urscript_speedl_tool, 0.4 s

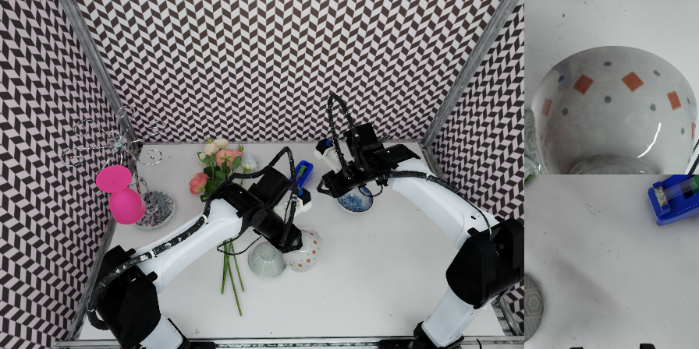R 168 678 496, -45 83 32, 76 18 62, 26. L 68 694 343, 52 85 5, 58 -31 -75, 45. Camera 873, -1 78 62, 100 1 0

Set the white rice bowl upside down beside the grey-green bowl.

speedl(in_tool([-0.048, 0.079, 0.025, -0.65, -0.61, -0.35]), a=5) # right
rq_move(183) # right
speedl(in_tool([-0.034, 0.059, 0.053, 0.48, -0.66, 0.19]), a=5) # left
rq_move(255) # left
